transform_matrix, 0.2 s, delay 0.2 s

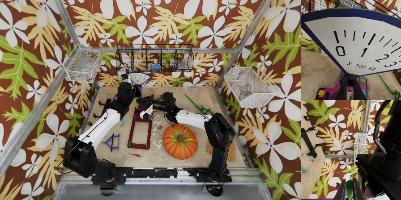R 356 137 282, 26 96 0, 3 -1 100, 11. L 443 156 321, 93 -22 -28, -10 -91 41, 10. Camera -118 66 881, 63 0 -78, 0 -100 0
right matrix: -0.964 0.033 0.263 0.356 0.263 -0.005 0.965 0.137 0.034 0.999 -0.004 0.282; gripper: 0.011
left matrix: 0.346 -0.095 0.933 0.443 0.355 -0.907 -0.224 0.156 0.868 0.409 -0.280 0.321; gripper: 0.010

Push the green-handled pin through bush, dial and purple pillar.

right matrix: -0.966 0.004 0.257 0.356 0.257 -0.024 0.966 0.138 0.010 1.000 0.022 0.286; gripper: 0.000
left matrix: 0.358 -0.089 0.929 0.443 0.351 -0.909 -0.223 0.156 0.865 0.406 -0.295 0.316; gripper: 0.000
